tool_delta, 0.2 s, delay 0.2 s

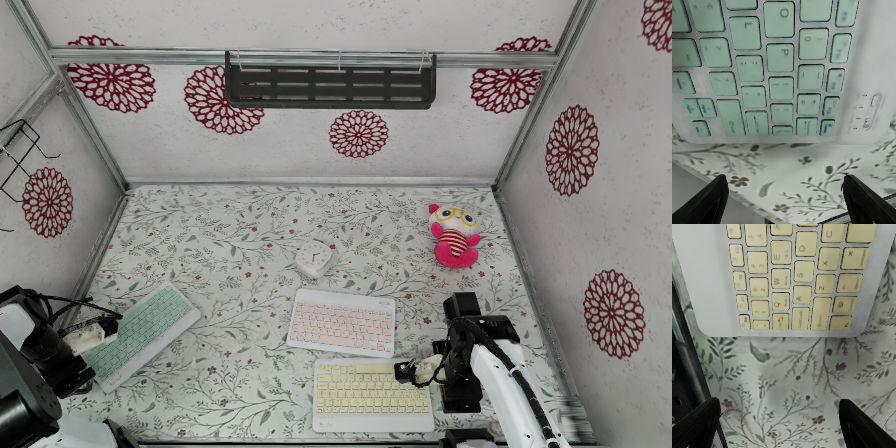R 230 811 253, 1 100 1, 0 -1 100, 82. L -538 843 281, -5 100 -4, 74 1 -67, 82. Camera 881, 1 77 63, 100 -1 0

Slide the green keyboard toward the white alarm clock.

R500500500500500500499 L496499504499498500499
